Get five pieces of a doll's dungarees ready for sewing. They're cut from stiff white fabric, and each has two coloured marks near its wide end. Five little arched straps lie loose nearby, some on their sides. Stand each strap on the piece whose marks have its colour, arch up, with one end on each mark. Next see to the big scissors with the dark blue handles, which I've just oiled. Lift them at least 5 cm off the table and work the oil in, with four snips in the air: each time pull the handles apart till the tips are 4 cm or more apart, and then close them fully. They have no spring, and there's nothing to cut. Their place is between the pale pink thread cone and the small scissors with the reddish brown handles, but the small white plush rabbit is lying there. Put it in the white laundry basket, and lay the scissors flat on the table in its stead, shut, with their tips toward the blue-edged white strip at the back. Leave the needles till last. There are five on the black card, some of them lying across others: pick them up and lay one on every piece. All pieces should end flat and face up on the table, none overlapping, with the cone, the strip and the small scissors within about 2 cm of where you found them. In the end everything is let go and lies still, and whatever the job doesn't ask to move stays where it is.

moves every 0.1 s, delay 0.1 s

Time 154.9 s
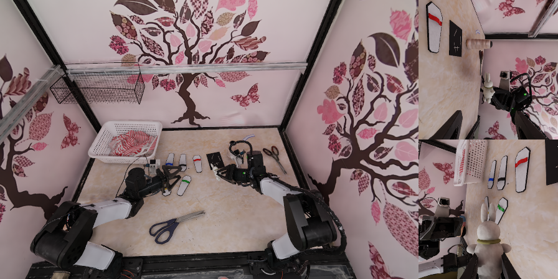C549 R507690365412538529543589514024 L469684362580519557517402509064

R463489495495498518490
R462487495495498519490
R464483497497498519490
R465484498497498518490
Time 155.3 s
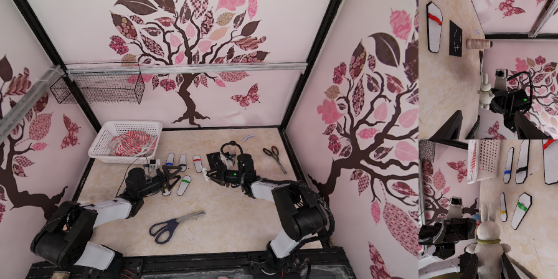C549 R494690363406525523528596507024 L469684362580519557517402509064

R477486498499499513490
R483485499501501509490
R485486500502502505490
R485490500502502503490
